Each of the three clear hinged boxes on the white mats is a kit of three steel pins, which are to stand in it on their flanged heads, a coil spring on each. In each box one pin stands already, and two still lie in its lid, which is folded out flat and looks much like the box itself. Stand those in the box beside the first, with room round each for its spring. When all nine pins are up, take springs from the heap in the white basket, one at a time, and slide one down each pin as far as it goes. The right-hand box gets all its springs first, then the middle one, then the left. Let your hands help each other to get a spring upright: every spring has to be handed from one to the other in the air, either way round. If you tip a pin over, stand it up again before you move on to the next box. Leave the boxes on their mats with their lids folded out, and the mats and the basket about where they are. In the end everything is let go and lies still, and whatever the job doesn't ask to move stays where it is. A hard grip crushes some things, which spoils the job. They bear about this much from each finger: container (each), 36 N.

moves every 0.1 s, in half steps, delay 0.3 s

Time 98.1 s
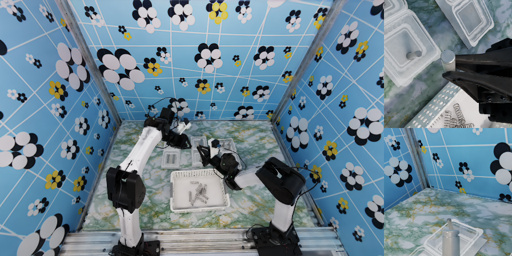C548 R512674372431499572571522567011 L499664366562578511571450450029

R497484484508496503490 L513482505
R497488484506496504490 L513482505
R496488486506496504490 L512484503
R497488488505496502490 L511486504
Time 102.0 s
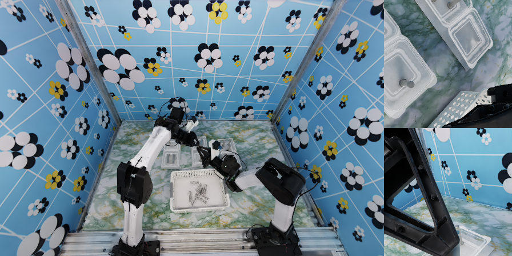C548 R511671369429495570568521570011 L509666372563576515571451450029

hold
hold
hold
L502500499502500499471
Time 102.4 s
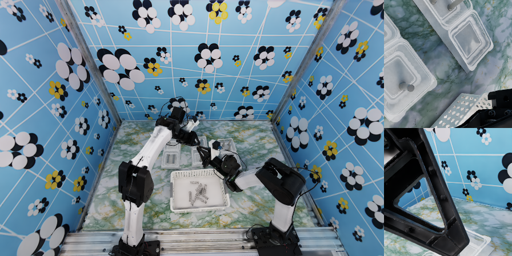C548 R511671369429495570568521570011 L510666373563576515571451450029

L502500499502500499471
L499500498502500499489
L499502498502500499491
L499500498502500499491
R500496500 L499498498502500499491
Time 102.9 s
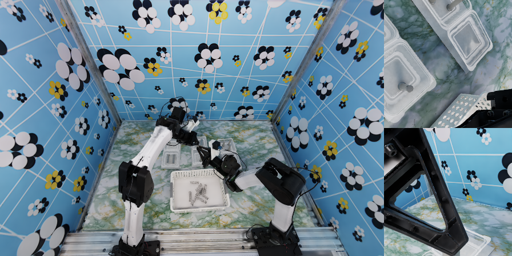C548 R511671369429495570568521570011 L510666373563576515571451450010

R500494500 L499496498
R500494500 L499496498
R500494500 L500496500
R500494500 L500496500
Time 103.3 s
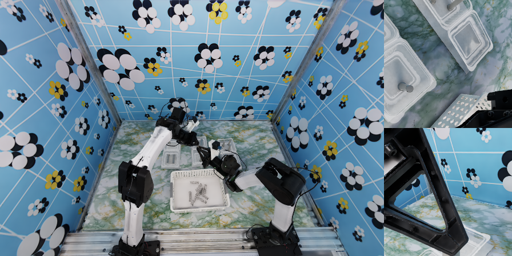C548 R511672369429496570568520570011 L510667373564576515571450450010

R500494500 L500496500
R500494500 L500496500
R500494500
R500496500
R500494500
R500496500
R500496500
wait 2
R500498500501500502515
R503498501500500500515
R503500501500500500518
R504518500495500493507
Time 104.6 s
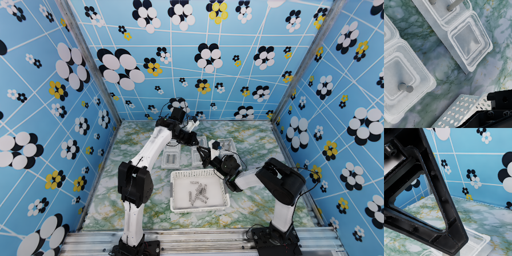C548 R511671369429495570568520570012 L510667373564576515571451450010

R514528492492502492500
R522532486492502491500
R541536478488502488500 L502504504503498501491
R555542472484504487500 L505512507506496504491
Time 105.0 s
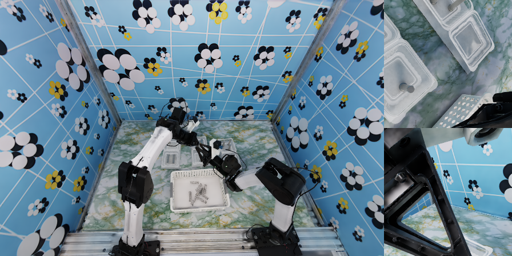C548 R511668369429489570567520571030 L510667373563576516571452449010

R573548492475508482500 L509524516516490511491
R584558514464514478500 L511538521522484516491
R565564520466512478500 L509526520522484515491
R562584523458512473494 L507512532526482515491
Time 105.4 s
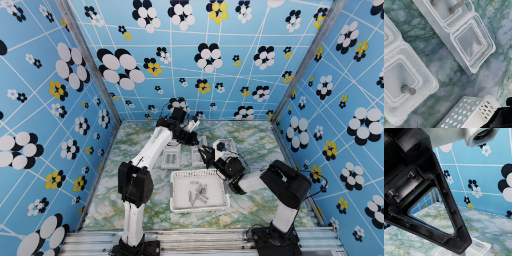C548 R517666365430490571568521570030 L510668374561577518572454448010

R567604528447512468494 L505504541531478515491
R566604526447510468500 L502504536529478516491
R574596531445514469500 L504504535531476517491
R570594531446512471500 L507502536535476520491
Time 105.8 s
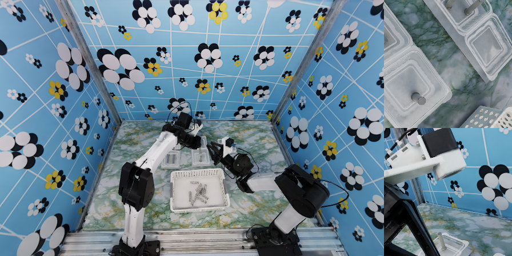C548 R526665370435496576573524564027 L513673375554580527578465448010

R558588523449510474500 L502498534531478515491
R566586522449510474500 L501500539531476517491
R564586516448510475500 L498504540531474517491
R552578508454508479500 L497506534528478514491
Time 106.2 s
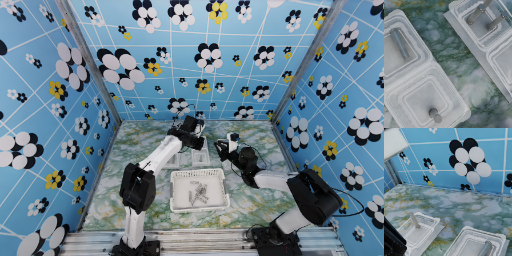C548 R538670377442513580580527553025 L515675378544580541584480449010

R544570501461506480500 L496524526522482510491
R534570492464502483500 L494534522516484506491
R531562491469502483500 L492538521513486505491
R530554494472502486500 L495532519512488502491
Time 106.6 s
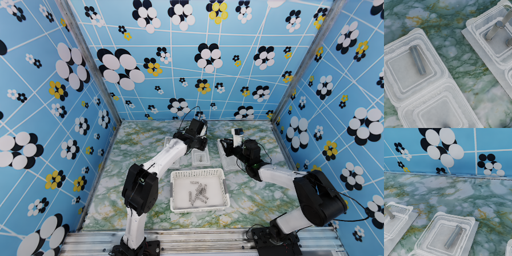C548 R546674383449528581585529543025 L517675381534577554588493453010

R524548490477502486500 L498526516509490500491
R521546489477500488500 L498528512506492499491
R519546488479500487500 L500532509504492500491
R519542489480500489500 L499538507503492501491
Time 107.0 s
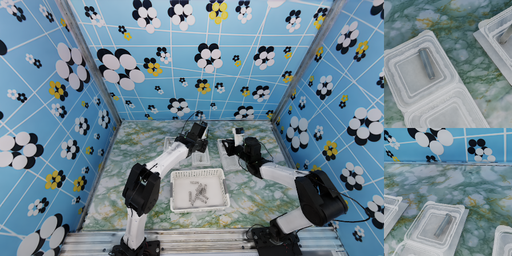C548 R549676384452536580587530539025 L516679383530575559590499456010

R519542489482500488500 L498540505500494500491
R519542489482500488500 L498542505500494500491
R519542488482500488500 L498540505498494501491
R516540487483498490500 L498536505498494501491
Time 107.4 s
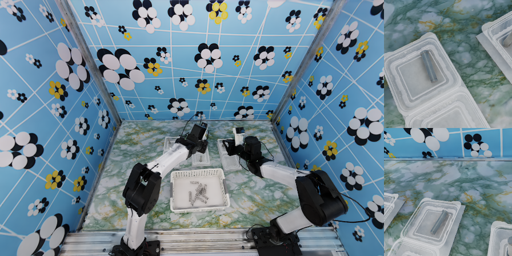C548 R550677384453538579588530538025 L516680383529574561590500457010

R514540487484498489500 L498532505498494501491
R514540487484498489500 L497532503498494501491
R512538486484498489500 L497534503498494501491
R512538486484498489500 L497534503498494501491
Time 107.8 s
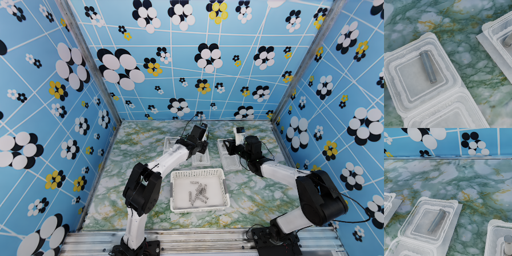C548 R551678384453540579588530537025 L516681384529573562590500457010

R510536487485498491500 L496532502496496502491
R506528489488498492500 L498520501
R503520492491500495500 L498506501
R502512495
